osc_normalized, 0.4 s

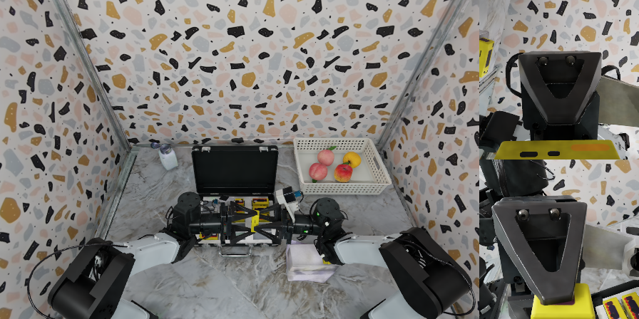R 250 -6 200, 8 100 0, 94 -7 -35, 59. L 248 15 198, 9 -99 -8, 35 -5 93, 60. Camera -126 47 873, 67 0 -74, 1 -100 0

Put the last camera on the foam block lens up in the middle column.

[-0.013, -0.121, -0.012, -0.018, 0.015, -0.013, -0.27, 0.016, 0.082, -0.010, 0.038, -0.009, 0.000, 0.00]
